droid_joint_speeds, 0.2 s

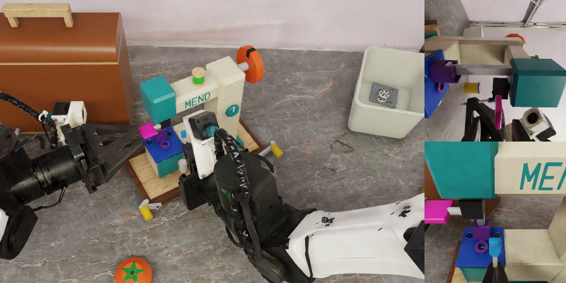R joints 48 101 40 45 17 5, 352 11 136, 83 49 -26, 50 -86 0, 2. L joints -12 100 28 73 48 -90, 350 100 168, 49 -87 0, 1 1 100, 27. Camera -29 0 681, 59 -4 -81, -2 -100 4

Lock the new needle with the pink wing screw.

[0.00, 0.00, 0.00, 0.00, 0.00, 0.00, 1.00, -0.01, 0.01, -0.01, 0.02, -0.01, 0.00, 0.70]
